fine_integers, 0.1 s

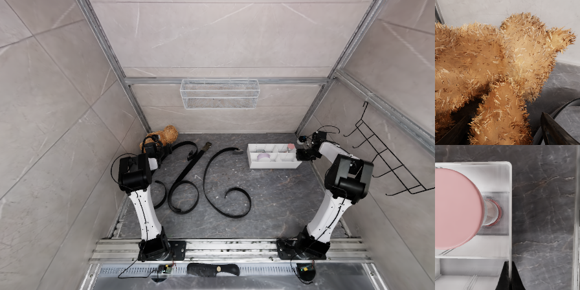R 470 -454 60, 39 3 -92, 0 -100 -3, 2. L 581 426 41, 90 -2 -44, 7 -98 19, 75. Camera -50 66 798, 65 -1 -76, -1 -100 0
47010,-45352,6031,-30478,171,-6236,191,58083,42558,4073,25476,2408,15919,7494

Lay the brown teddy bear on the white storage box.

47103,-45155,6121,-30410,117,-6283,0,58614,42178,3290,25727,2378,15685,7438
